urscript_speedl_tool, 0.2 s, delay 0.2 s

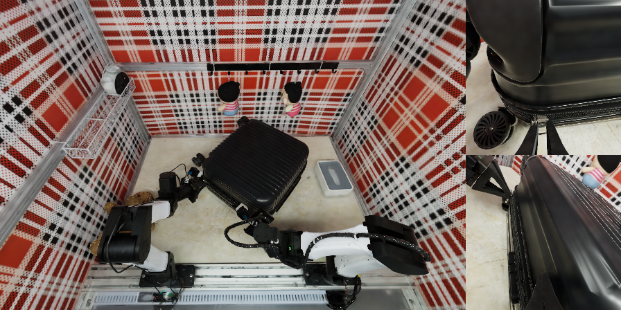R 56 716 325, -38 30 88, 72 -51 48, 0. L -140 771 468, 67 42 61, 68 -2 -73, 8. Camera 878, -1 77 64, 100 1 0

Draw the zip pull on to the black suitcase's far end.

speedl(in_tool([-0.027, 0.037, -0.023, 0.22, 0.15, -0.03]), a=5) # right
rq_move(255) # right
speedl(in_tool([-0.033, 0.062, -0.023, 0.21, 0.05, -0.12]), a=5) # left
rq_move(255) # left
